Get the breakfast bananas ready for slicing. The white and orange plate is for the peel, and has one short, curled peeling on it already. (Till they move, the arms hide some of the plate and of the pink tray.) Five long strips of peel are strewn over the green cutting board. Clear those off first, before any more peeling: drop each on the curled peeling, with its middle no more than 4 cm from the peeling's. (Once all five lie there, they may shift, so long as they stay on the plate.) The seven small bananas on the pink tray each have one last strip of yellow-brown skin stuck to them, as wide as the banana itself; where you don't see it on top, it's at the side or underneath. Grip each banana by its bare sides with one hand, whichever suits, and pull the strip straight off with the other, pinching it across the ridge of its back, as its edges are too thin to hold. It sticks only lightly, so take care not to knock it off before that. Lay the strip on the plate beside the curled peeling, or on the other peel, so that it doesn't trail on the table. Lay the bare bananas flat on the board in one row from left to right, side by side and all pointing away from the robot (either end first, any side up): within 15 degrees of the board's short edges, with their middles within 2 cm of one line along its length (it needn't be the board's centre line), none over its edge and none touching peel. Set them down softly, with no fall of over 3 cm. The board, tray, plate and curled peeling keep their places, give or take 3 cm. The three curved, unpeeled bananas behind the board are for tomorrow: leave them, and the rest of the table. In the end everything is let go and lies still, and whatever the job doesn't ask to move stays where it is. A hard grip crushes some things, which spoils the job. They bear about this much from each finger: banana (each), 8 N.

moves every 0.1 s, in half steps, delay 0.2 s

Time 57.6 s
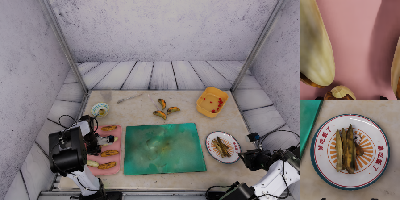C548 R608687324484575564597499526040 L420726346500600499528499404038

L498494505
L498494505
L498494505
L498494505
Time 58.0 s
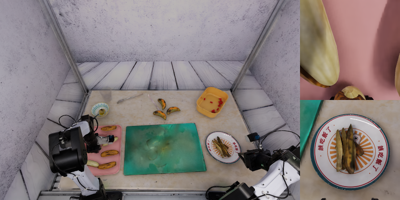C548 R608687324484575564597499526040 L420726346500600499528499404025

L498494505
L498494505
L498494505
L497496504
hold
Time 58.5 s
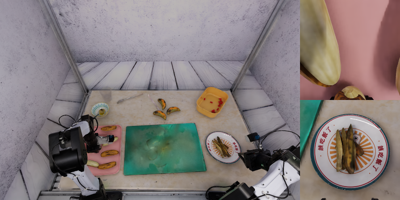C548 R608687324484575564597499526040 L420725347500600499528500404024

hold
hold
R478502504505500502512 L500476500
R455506509508498503512 L500452500
R412510517513496505506 L512410501500494500500
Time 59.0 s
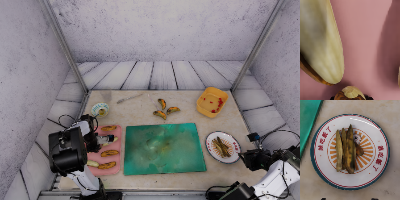C548 R608688324483575564597500526046 L420725347500600499528500404024

R385508526521498505500 L522380500500488500500
R365510534523502511500 L577404502497458499500
R366510540524512517500 L626444498494432496500
R376504552524526522500 L663490495488408493500
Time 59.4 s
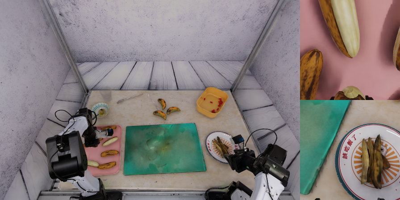C548 R585691325473569567590495543052 L422709352498600506533506406024

R383496569531540522500 L665508501488390495500
R381482584542550526500 L657510516494378496500
R382470599546556531500 L656516526496372497500
R374456607552552537500 L656516526496370497500
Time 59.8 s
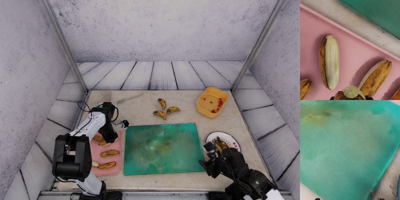C548 R557701323460568561581495559052 L451707353499600502565502424024

R353442600555538544500 L656516527496370497500
R343434589555526548500 L659516528496370497500
R338426578553518552500 L658516526496372497500
R356408569549514554500 L647518521495378498500
